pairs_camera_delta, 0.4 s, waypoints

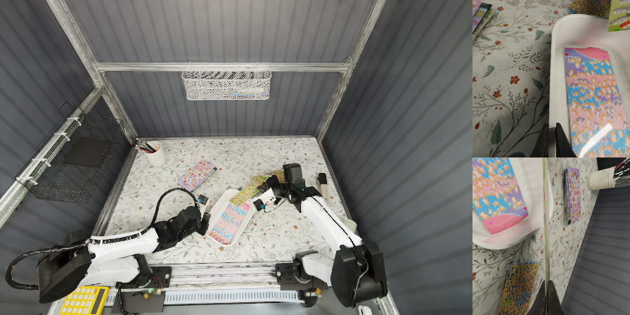R 99 130 823, -65 5 76, -41 -87 -29, 2. L -123 254 842, 44 -6 90, 86 32 -40, 6. Camera 876, 0 -64 -77

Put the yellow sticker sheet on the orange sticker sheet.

R: position x=+105 y=-32 z=+99 rotation rx=+7.1 ry=+7.8 rz=+17.6 grip=-2 | L: position x=+0 y=+0 z=+0 grip=-6
